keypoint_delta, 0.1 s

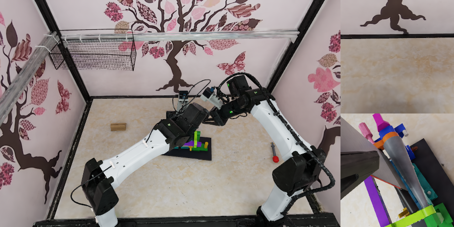R 146 626 485, -70 70 13, 48 32 82, 20. L 45 603 499, 0 49 87, 100 0 0, 72. Camera 894, 0 77 64, 100 0 0

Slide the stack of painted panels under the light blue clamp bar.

R500500500502501504498498497 L499496500496499500505501500
